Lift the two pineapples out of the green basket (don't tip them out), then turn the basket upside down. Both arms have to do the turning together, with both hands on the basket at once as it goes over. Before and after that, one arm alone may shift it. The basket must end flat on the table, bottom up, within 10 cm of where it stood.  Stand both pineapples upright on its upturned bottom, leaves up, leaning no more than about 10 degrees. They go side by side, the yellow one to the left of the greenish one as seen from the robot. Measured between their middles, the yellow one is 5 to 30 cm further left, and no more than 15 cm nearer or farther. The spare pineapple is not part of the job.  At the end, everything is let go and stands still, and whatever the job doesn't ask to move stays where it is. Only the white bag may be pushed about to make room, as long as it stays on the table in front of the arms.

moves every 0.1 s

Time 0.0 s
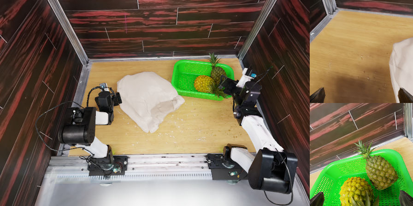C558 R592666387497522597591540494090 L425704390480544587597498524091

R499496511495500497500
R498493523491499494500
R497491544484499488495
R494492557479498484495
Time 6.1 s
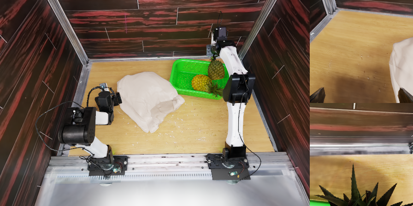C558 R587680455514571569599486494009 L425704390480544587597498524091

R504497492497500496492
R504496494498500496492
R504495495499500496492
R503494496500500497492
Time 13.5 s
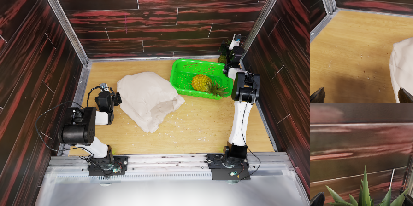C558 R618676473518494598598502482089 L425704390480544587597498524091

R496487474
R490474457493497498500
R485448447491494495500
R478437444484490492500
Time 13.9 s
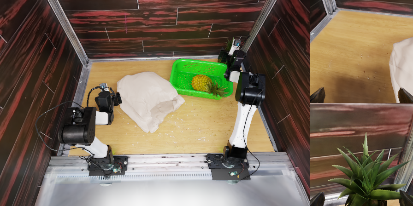C558 R615681461517508598599501483089 L425704390480544587597498524091

R475445445477487490500
R471473441469486490500
R467505434460487491500
R462526426455488491500
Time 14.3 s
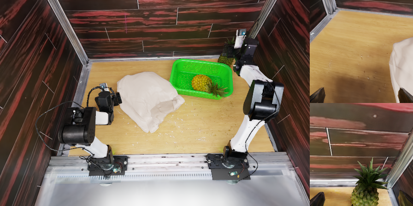C558 R608658441508527596599488496089 L425704390480544587597498524091

R459528420454489490500
R454523415456487490500
R455516412458487490500
R462510411459487491500
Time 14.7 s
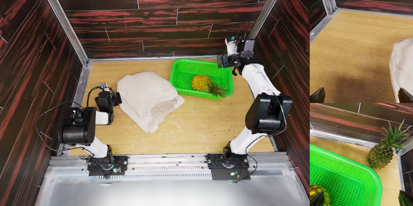C558 R593662418499562579597481516089 L425704390480544587597498524091

R465504410461486491500
R472509407459486490500
R477517404456485488500
R489527413456486485500
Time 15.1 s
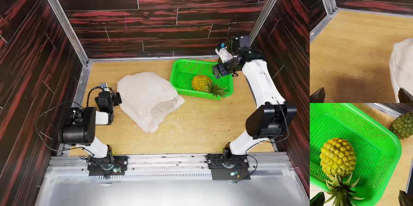C558 R584662399496583556592482533089 L425704390480544587597498524091

R498532422458487482500
R506534441465489483500
R509535457472491485500
R509524473481494490500
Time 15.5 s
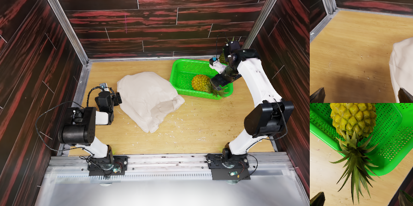C558 R583671381506597525585482550089 L425704390480544587597498524091

R506515481487496494500
R503507487492497496500
R502505489493498497500
R501505490494498498500
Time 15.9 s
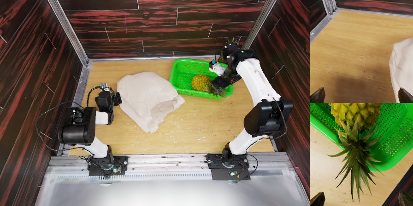C558 R584673379509597521583481552089 L425704390480544587597498524091

R501505490494498498500
R500504492495498499500
R500504495496499499500
R500503497
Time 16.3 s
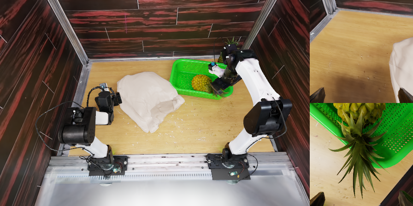C558 R584674377510598517582483554089 L425704390480544587597498524091

hold
hold
hold
hold
R500512504
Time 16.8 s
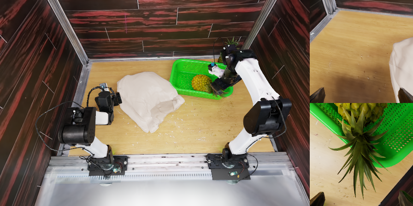C558 R584674376510598516582483554089 L425704390480544587597498524091

R500525508
R501537511
R502540516
R503537518504500500500
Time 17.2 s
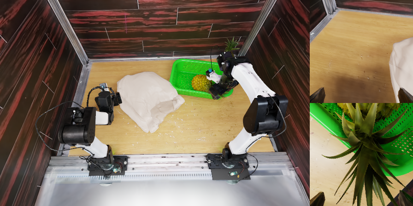C558 R584684376510599512582485555089 L425704390480544587597498524091

R504533519505500501500
R503519517506500501460
R503508515506501501460
R503500512505501501460
